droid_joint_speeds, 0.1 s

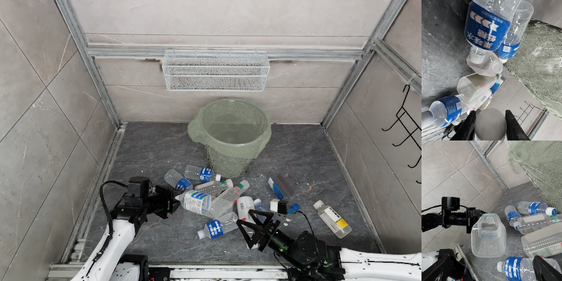R joints 78 39 9 27 28 39, 136 -46 208, 64 77 -5, 59 -53 -61, 92. L joints -4 53 27 -20 38 -87, 245 180 130, 50 -66 -56, 70 -9 71, 31. Camera -115 74 874, 65 -1 -76, 0 -100 1

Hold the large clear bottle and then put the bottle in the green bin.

[-0.06, 0.74, 0.11, 0.68, -0.06, -0.01, 0.00, -0.29, -0.15, -0.03, 0.03, -0.22, -0.26, 1.00]
